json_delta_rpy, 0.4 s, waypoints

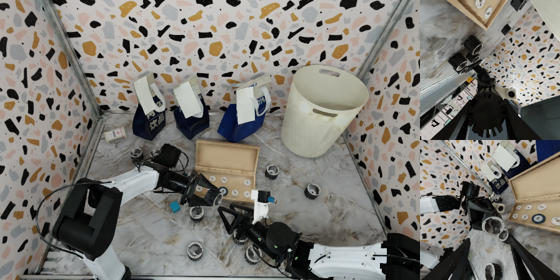R 198 -12 161, 69 71 -12, 44 -55 -71, 69. L 246 36 146, -24 -93 -28, 63 -36 68, 50. Camera -109 53 868, 63 -1 -78, 0 -100 2

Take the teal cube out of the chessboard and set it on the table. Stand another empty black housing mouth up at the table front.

{"right": {"position": {"x": 31.8, "y": 33.0, "z": -8.0}, "rotation": {"roll": -0.7, "pitch": 0.0, "yaw": -0.2}}, "left": {"position": {"x": -7.9, "y": -0.9, "z": 3.6}, "rotation": {"roll": -0.7, "pitch": 0.1, "yaw": -0.9}, "grip": 0.39}}
